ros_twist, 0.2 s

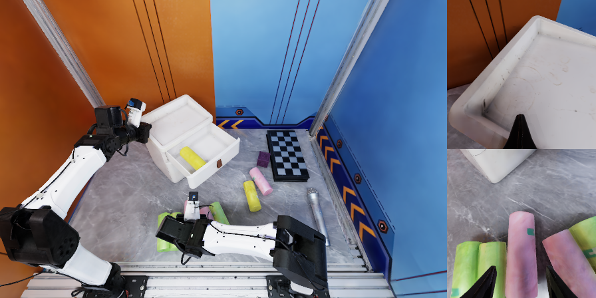R 206 64 93, 66 20 -73, 7 -98 -20, 55. L 495 233 282, 83 -28 -48, -33 -94 -2, 0. Camera -58 -63 795, 65 0 -76, 0 -100 -1

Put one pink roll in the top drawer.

right_twist: {linear: {x: 0.023, y: 0.040, z: -0.052}, angular: {x: 0.08, y: 0.03, z: 0.05}}
right_gripper: {position: 0.054}
left_twist: {linear: {x: 0.000, y: 0.000, z: 0.000}, angular: {x: 0.00, y: 0.00, z: 0.00}}
left_gripper: {position: 0.000}
